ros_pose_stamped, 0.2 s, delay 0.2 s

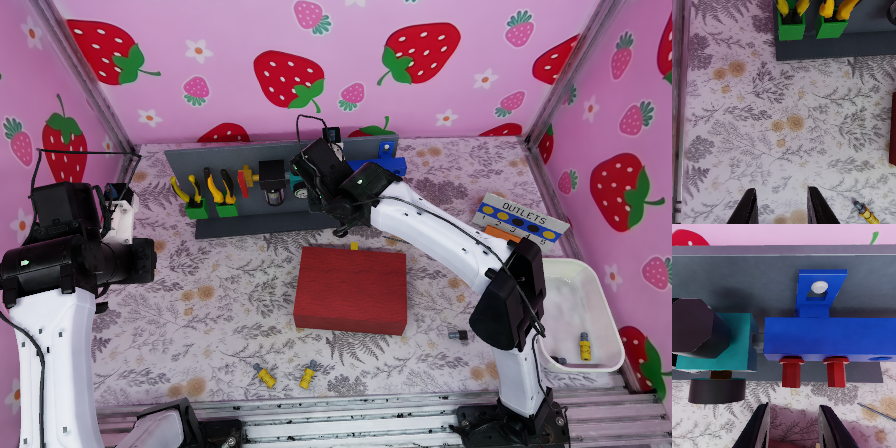R 426 17 221, 72 4 -69, 5 -100 0, 34. L 252 344 263, 49 0 -87, -1 -100 -1, 30. Camera -90 42 874, 55 -4 -84, -5 -100 1
right_pose: {position: {x: 0.4257, y: 0.0169, z: 0.2208}, orientation: {x: -0.920, y: -0.023, z: -0.391, w: 0.009}}
right_gripper: {position: 0.0336}
left_pose: {position: {x: 0.2517, y: 0.3435, z: 0.2630}, orientation: {x: -0.967, y: 0.007, z: -0.256, w: 0.001}}
left_gripper: {position: 0.0299}

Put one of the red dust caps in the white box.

right_pose: {position: {x: 0.4377, y: 0.0176, z: 0.2102}, orientation: {x: -0.920, y: -0.024, z: -0.390, w: 0.010}}
right_gripper: {position: 0.0344}
left_pose: {position: {x: 0.2516, y: 0.3435, z: 0.2629}, orientation: {x: -0.967, y: 0.007, z: -0.256, w: 0.001}}
